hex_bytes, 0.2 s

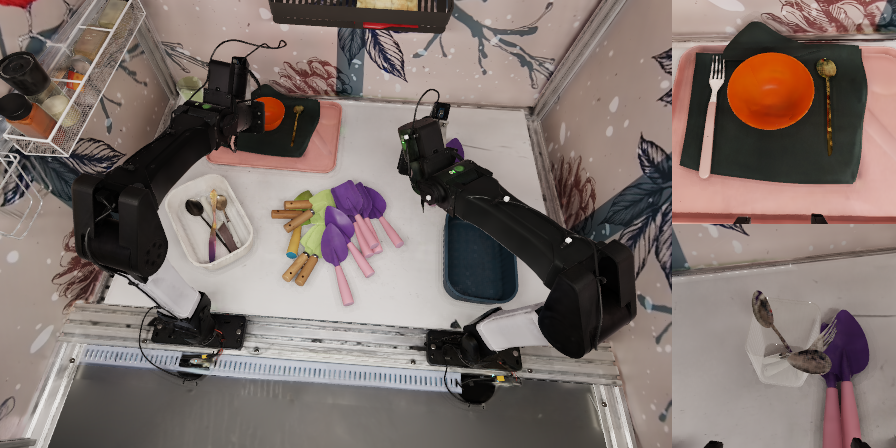R 204 625 498, 21 57 79, 97 -1 -25, 55. L -195 632 611, 5 69 73, 100 1 -8, 24. Camera 843, 1 89 45, 100 -1 0

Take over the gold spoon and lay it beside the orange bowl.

8008008008008008005BD8007FA7FE800800800B8A
